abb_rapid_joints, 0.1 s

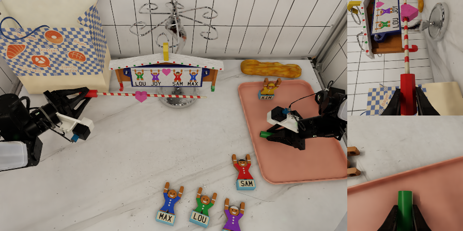R joints -19 121 78 -47 -45 -96, 391 -309 25, 21 67 -71, 97 -24 6, 21. L joints 10 106 42 57 55 95, 441 239 164, 70 -71 -6, -4 5 -100, 20. Camera 4 5 714, 56 -1 -83, -1 -100 1
T_ROB_R: MoveAbsJ [-18.6,121.3,78.0,-47.1,-44.7,-96.0], vmax, fine, tool0;
T_ROB_R: g_MoveTo 21.0;
T_ROB_L: MoveAbsJ [9.9,106.0,42.1,57.4,54.7,95.1], vmax, fine, tool0;
T_ROB_L: g_MoveTo 20.3;

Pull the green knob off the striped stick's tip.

T_ROB_R: MoveAbsJ [-18.5,121.5,77.8,-48.7,-45.8,-96.0], vmax, fine, tool0;
T_ROB_R: g_MoveTo 0.0;
T_ROB_L: g_MoveTo 0.0;
